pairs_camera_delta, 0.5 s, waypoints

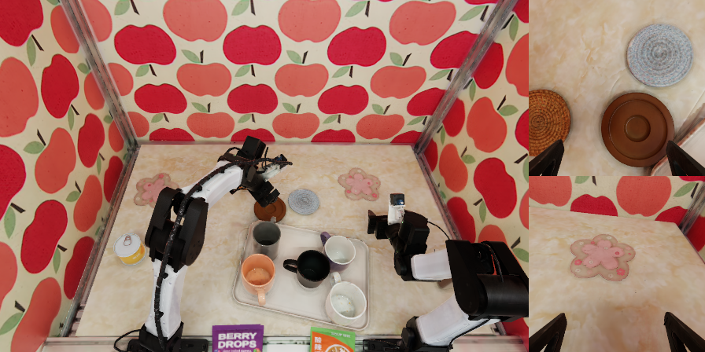R 379 115 955, 2 -47 88, 100 -7 -6, 92. L 5 44 981, 37 29 88, 57 67 -46, 92. Camera 879, 2 -63 -78

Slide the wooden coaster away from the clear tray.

L: position x=+54 y=+33 z=+15 rotation rx=-10.3 ry=+1.8 rz=+21.8
